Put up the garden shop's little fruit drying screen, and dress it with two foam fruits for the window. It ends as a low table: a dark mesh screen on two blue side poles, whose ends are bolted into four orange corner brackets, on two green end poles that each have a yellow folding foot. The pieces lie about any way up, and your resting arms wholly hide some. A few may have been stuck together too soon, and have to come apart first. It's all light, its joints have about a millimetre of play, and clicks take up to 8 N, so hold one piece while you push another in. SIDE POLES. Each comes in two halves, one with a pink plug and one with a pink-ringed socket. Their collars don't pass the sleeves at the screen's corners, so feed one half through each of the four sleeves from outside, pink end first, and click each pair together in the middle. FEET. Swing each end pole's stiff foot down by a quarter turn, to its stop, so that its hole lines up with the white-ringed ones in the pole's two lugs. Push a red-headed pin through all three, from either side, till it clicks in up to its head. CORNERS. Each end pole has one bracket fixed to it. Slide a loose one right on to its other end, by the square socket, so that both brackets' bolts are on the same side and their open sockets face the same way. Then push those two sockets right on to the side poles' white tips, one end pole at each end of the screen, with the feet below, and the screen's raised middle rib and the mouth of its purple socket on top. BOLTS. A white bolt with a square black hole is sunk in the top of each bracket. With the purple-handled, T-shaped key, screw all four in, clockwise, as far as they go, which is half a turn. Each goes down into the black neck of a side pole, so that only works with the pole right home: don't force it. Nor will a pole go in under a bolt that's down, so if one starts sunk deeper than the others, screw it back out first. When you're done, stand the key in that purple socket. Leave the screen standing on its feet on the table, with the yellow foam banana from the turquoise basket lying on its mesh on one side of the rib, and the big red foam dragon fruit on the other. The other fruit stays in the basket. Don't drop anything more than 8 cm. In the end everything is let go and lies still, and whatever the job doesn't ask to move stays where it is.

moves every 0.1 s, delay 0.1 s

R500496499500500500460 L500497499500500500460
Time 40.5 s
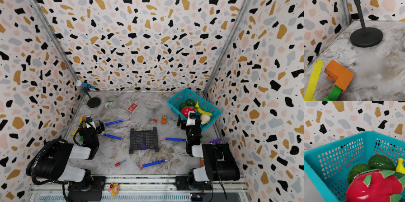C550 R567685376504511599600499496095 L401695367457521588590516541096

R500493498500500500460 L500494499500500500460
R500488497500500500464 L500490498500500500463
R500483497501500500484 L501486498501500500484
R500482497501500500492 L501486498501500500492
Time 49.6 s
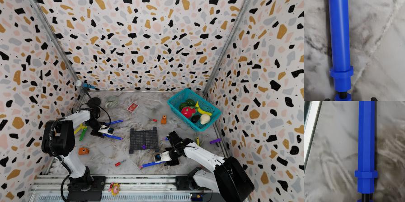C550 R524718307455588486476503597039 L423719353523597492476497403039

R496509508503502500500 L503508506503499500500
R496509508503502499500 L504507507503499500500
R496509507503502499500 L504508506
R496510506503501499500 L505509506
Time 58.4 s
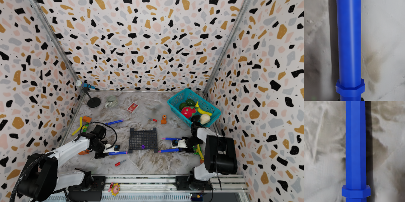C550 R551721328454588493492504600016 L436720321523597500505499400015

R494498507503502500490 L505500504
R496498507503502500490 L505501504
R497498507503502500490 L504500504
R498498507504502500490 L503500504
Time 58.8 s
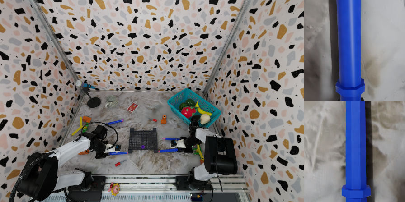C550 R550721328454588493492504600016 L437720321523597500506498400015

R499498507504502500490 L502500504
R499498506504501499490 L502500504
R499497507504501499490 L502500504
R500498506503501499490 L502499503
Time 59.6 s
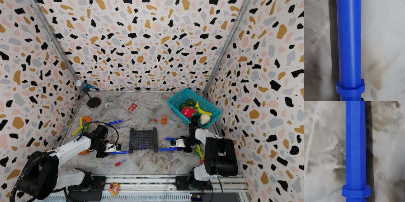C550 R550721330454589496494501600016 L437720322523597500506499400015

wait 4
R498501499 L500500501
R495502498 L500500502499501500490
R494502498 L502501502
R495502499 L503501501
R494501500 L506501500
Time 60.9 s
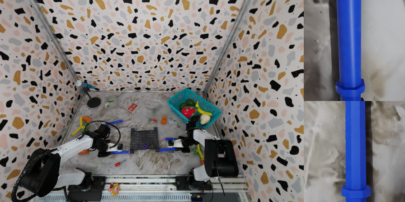C550 R546721329454589497494500600016 L440720323522598500505498400015

R492501499 L509500500
R493501499 L507500501
R495501500 L504500502
R498501500 L502499502
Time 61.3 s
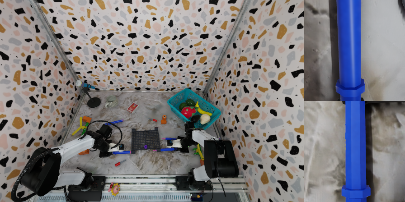C550 R544721329454589497494501600016 L442721323522598499505498400015

L502499502
hold
hold
hold
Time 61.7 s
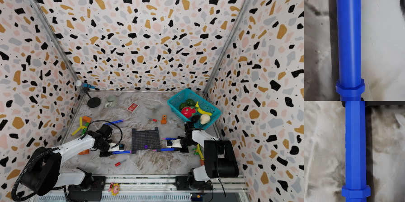C550 R544721329454589497495501600016 L442720323522598499506498400015

hold
R488502501500498502490 L497500498501499500490
R477505503500497503490 L494500495501498500490
R470504502500497503490 L492500494
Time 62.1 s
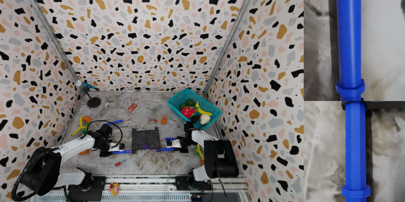C550 R541721329453588497492500600016 L442720323523597500506499400015

R471504501 L490501493
R476503501 L489504491
R481502501499503501490 L489506490497499502490
R485502501499503501490 L490505489497500501490
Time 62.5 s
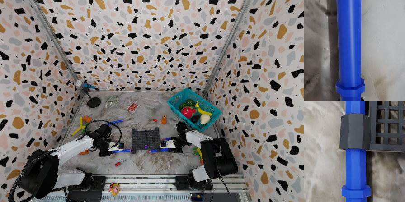C550 R532722329452587495490500599016 L442719324523597503508501400015

R488502502499503500490 L491505489497500501490
R490501502 L490505489497500501490
R492502502 L493506488497501502490
R493502503 L494506488497501502490
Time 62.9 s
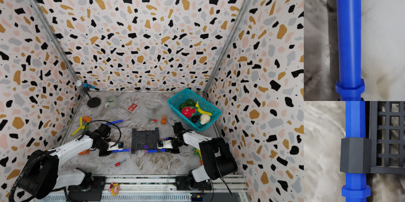C550 R528722328451587495491501600016 L441719325523597503509501400015

R496502503 L496506488497501501490
R499502504 L497506488497501501490
R500502504 L498506488497501501490
R501502504 L498507488497501501490
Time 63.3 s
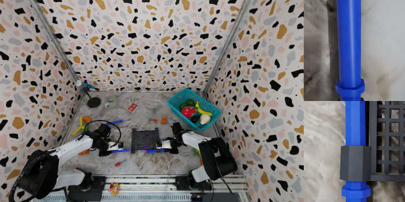C550 R527722328451587495492502600016 L441719325523597503508501400015

R501502504 L497507489497500501490
R501502503 L496507489497500501490
R501502503 L496507489497500502490
R501501503 L496507489497500502490
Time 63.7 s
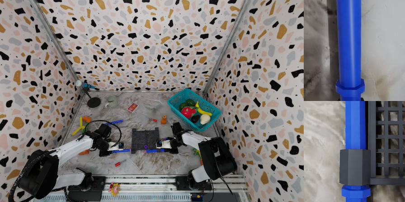C550 R527722328451587495492501600016 L442719324523597503508501400015

R501501502 L496507489497500502490
R501501502 L495505491497500501490
R501501502 L497502495
R501501503 L498501498
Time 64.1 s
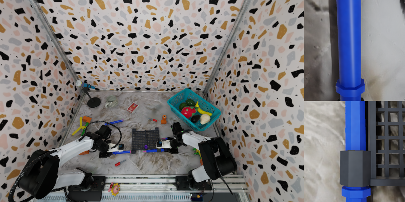C550 R527722328451587495492501600016 L441720322523597501508499400015

R501501502 L498500498
R501501502 L498500498
R501501502 L499500498
R501501502
R501501502
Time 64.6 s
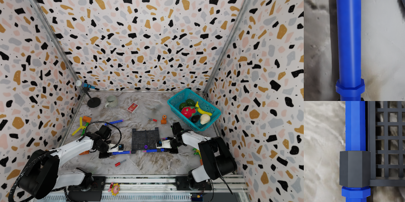C550 R527722328451587495492501600016 L441721322522598500508498400015

R501501501
R501501501
R501501501 L502500501
R501501501 L504500501
R501501501 L505500502
R501501501 L506500502
R501501501 L509500502
R501501501 L511500503
R501501501 L510500504
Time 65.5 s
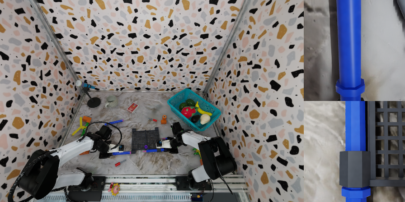C550 R527722328451587495492501600016 L442721321522598499506498400015

R501501501 L510499505
R501501501 L512497507
R501501501 L514497508
R501501501 L515496508
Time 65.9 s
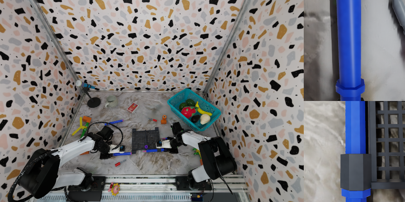C550 R527722328451587495492501600016 L443721320520598498507497400015

R501501501 L515495510503499497490
R501501501 L515495511503500496490
R501501501 L515495511503500496490
R501501501 L515495511503500496490
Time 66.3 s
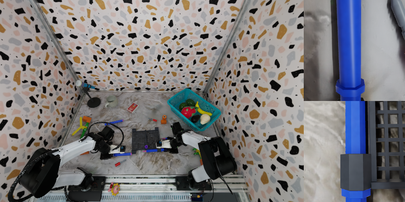C550 R527722328451587495492501600016 L443721319519598498508496400015

R501501501 L515495511503500496490
L514496511503500496490
L515495511503501496490
R501501501 L514496511503501496490
R501501501 L508496508503500497490
L503496505502500498490
L499497503501500499490
L497497502
L495498500500500500490
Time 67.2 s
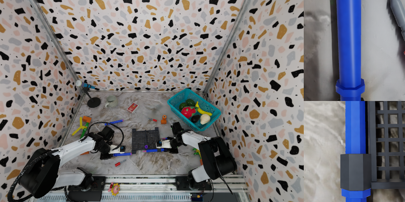C550 R527722328451587495492501600016 L442721320519598498508497400015

L494498499
L493498498
R501501501 L493498498
R501501501 L493498498
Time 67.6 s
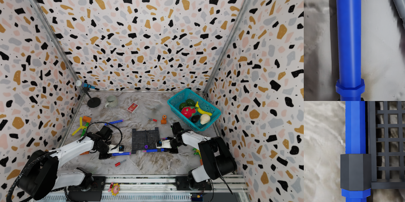C550 R527722328451587495492501600016 L440720320519598499509497400015

L494498498
L496499498
L498500498
R501501501
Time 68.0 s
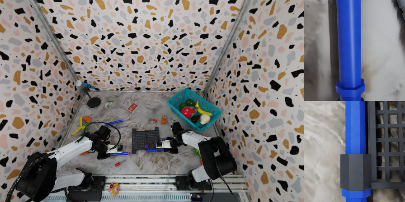C550 R527722328451587495492501600016 L439720319519598498508497400015

hold
hold
R501501501
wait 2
L499500503501500499490
L498500505502500497490
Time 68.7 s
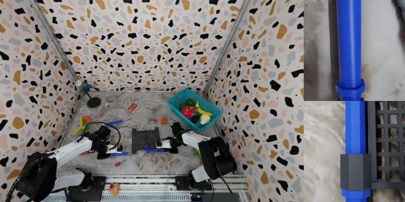C550 R527722328451587495493501600016 L438720320519598498508497400015

L497500506502500497490
R501501501 L499499505502501497490
R501501501 L502499505502501498490
L503499504
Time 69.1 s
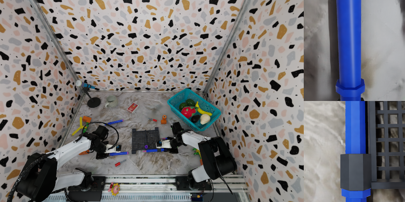C550 R527722328451587495493501600016 L437720320521598499509497400015

L502499503
L502499503
R501501501 L502499503
R501501501 L502499503
L501500502
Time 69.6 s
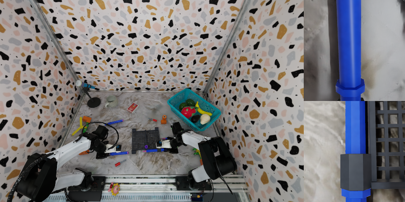C550 R527722328451587495493501600016 L438720321522598500508498400015

R501501501
R501501501
hold
hold
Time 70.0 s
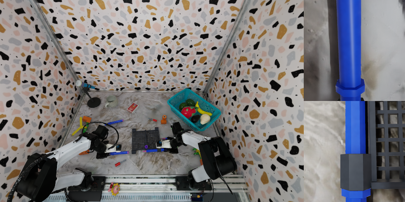C550 R527722328451587495493501600016 L438720321522598500508498400015

hold
R501501501 L503500500
R501501501 L506500500
L508500501
L510500501
L509501502
L508501502
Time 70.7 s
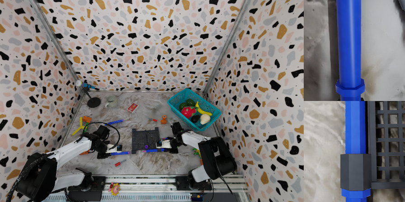C550 R527722328451587495493501600016 L440720320522597500507498400015

L507500503
R501501501 L506499503
R501501501 L504499504
L503499504
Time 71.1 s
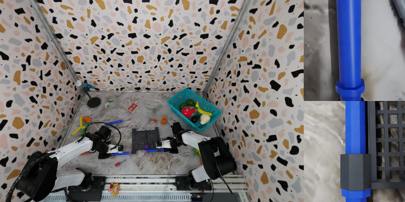C550 R527722328451587495493501600016 L441720320522597500507498400015

R501501501 L503499504
L503499504
L502499504
R501501501 L502498504
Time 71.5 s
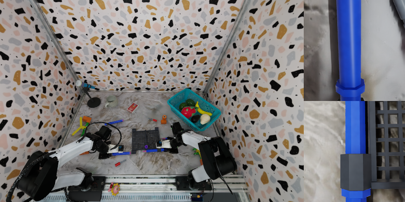C550 R527722328451587495493501600016 L441720320522598499508497400015

R501501501 L502497505
L501497504
L500499502
hold
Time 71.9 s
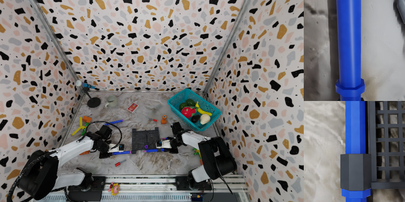C550 R527722328451587495493501600016 L442720321522597500509498400015

R501501501
hold
R501501501
L500501500
R501501501
R501501501
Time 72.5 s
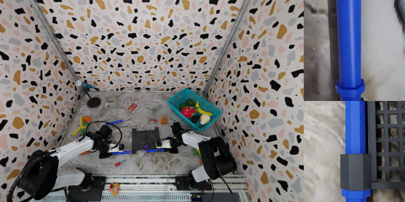C550 R527722328451587495493501600016 L442720321522598500508498400015

R501501501
R501501501
R501501501
R501501501
R501501501
hold
L501500499
L502500499
R501501501 L503500500
R501501501 L504500501
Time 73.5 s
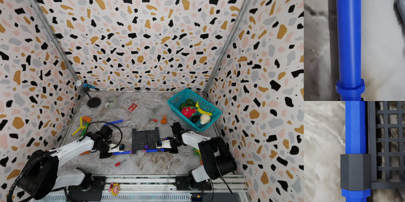C550 R527722328451587495493501600016 L443720321522598500508498400015

R501501501 L506500501
L508499502
R501501501 L508498503
L511497503
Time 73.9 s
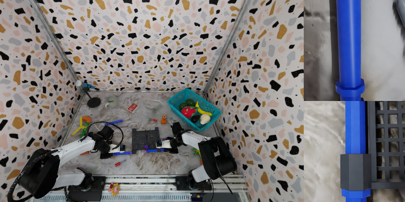C550 R527722328451587495493501600016 L443721321519598499509498400015

L514497503501500496490
L517498504501500496490
L517497504501501495490
L517498505502501494490
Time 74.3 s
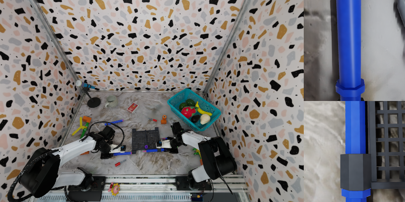C550 R527722328451587495493501600016 L443721320516599499510497401015

L517498505502501493490
L517498505502502493490
L517498505502502492490
L517498505502502492490
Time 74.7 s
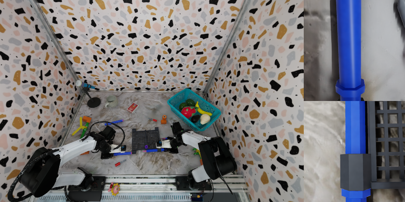C550 R527722328451587495493501600016 L443721320516599499510498401015

L517498505502502492490
L517498505502502492490
L517498505502502492490
L510498504502502493490
L504498503502502493490
L500498503502502493490
L498498501502502493490
L497499498501502495490
L496501495499502497490
L494501494499502497490
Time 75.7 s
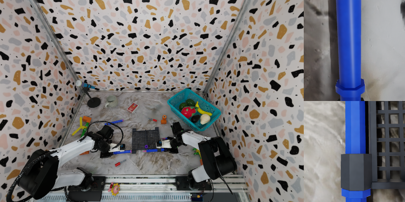C550 R527722328451587495493501600016 L442720322519598502510500400015

L493502493498501498490
L494502492498502498490
L497502491498502498490
L499502491497502498490
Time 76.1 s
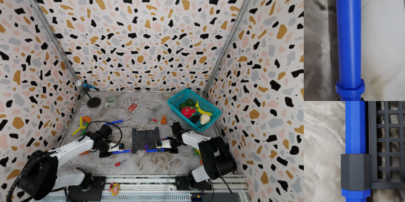C550 R527722328451587495493501600016 L441719323520598503509501400015

L501503491497501498490
L502503491497501498490
L503503491497501498490
L503503492497501499490
L503503492497501499490
L502503493
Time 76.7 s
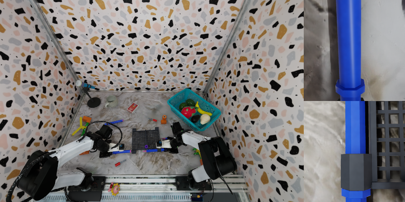C550 R527722328451587495493501600016 L442719322520598502508501400015

L501502494
L500502494
L500502494
L500502494
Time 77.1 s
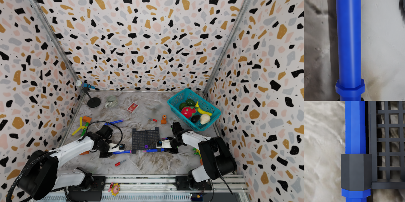C550 R527722328451587495493501600016 L442719322521598502508500400015

L499502495
L499502496
L499501498
hold
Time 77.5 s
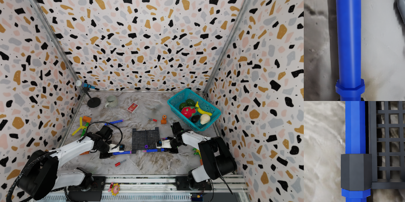C550 R527722328451587495493501600016 L442720321521598500508498400015

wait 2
L501500501
L502500503
L503500503
L505500503
L508499504
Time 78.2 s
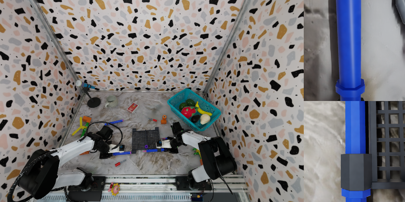C550 R527722328451587495493501600016 L442721320521598499509497400015

L511498505
L509498506
L511496508503500498490
L514496510504501498490
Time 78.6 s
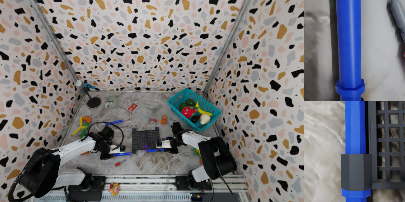C550 R527722328451587495493501600016 L443721319520598497509495401015

L516496510504501497490
L517495511504502496490
L517494512505502496490
L517494512505502495490
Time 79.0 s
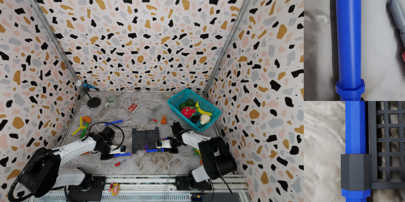C550 R527722328451587495493501600016 L443721319518598497510495401016

L517495513505503495490
L517495513505503495490
L517494513505503495490
L517494513505503495490
L517494513505503495490
L517495513505503494490
L510495509504502496490
L505496506503501497490
L501497504502500498490
L498497502501500499490
L496497500500500500490
L496497500
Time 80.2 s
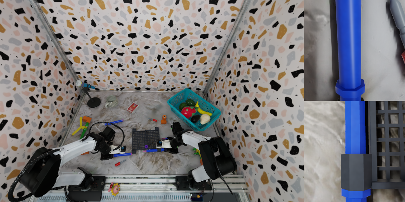C550 R527722328452587495493501600016 L443721319517598496511494401015

L494497500
L492496501
L492496501
L492496500
